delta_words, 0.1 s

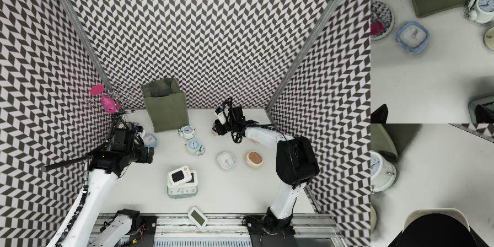R 191 689 528, -39 74 55, 82 1 57, 52. L -203 585 307, 8 83 55, 99 0 -14, 92. Camera 794, -1 78 63, 100 1 0

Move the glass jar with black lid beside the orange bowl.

R left 5 up 24 away 1 tipaway 2 ccw 1 tipleft 1 close 13 L right 0 open 1
